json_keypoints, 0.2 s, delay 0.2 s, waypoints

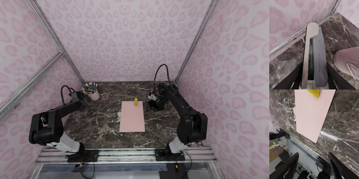R 271 -188 160, -14 48 -87, 22 -84 -50, 73. L 408 445 65, 54 42 -73, 71 -69 13, 54. Camera -47 -60 802, 64 0 -77, -1 -100 0
{"right": {"points": [288.3, -245.7, 263.7, 260.7, -149.6, 182.8, 281.4, -227.2, 136.6]}, "left": {"points": [342.7, 394.1, 152.1, 434.1, 419.3, 69.6, 381.2, 470.8, 60.3]}}

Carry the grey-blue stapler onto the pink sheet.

{"right": {"points": [288.3, -245.6, 263.2, 260.2, -149.4, 182.4, 280.8, -227.1, 136.1]}, "left": {"points": [344.2, 395.8, 153.3, 433.4, 426.1, 72.3, 387.6, 470.3, 63.8]}}
